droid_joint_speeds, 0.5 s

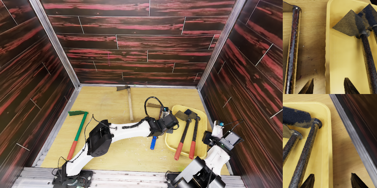R joints -52 58 26 -15 -26 -22, 228 -471 110, 72 -20 -67, -31 -95 -4, 51. L joints -67 134 113 -28 -23 -47, 292 -225 107, 58 -41 -71, -30 -91 28, 41. Camera -116 -69 826, 68 2 -73, 3 -100 0

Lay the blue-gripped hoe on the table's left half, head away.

[-0.48, -0.19, 0.15, -0.56, -0.24, -0.40, 0.00, 0.22, 0.01, -0.41, 0.52, -0.07, 0.18, 0.53]
